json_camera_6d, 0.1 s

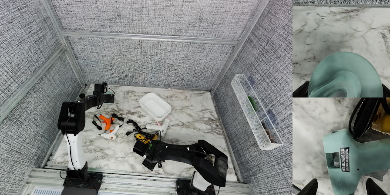R 40 371 800, 4 53 85, 57 -71 41, 65. L -307 1 1061, 3 -5 100, 100 6 -3, 89. Camera 879, 2 -65 -76
{"right": {"position": [0.040, 0.371, 0.800], "rotation": [-0.821, -0.464, 0.333, 0.570, -0.710, 0.415], "gripper": 0.065}, "left": {"position": [-0.307, 0.001, 1.061], "rotation": [0.058, -0.997, -0.055, 0.998, 0.060, -0.027], "gripper": 0.089}}

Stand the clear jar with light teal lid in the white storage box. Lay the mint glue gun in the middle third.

{"right": {"position": [0.046, 0.377, 0.810], "rotation": [-0.814, -0.470, 0.341, 0.579, -0.706, 0.409], "gripper": 0.065}, "left": {"position": [-0.307, -0.001, 1.072], "rotation": [0.057, -0.996, -0.065, 0.998, 0.058, -0.024], "gripper": 0.089}}
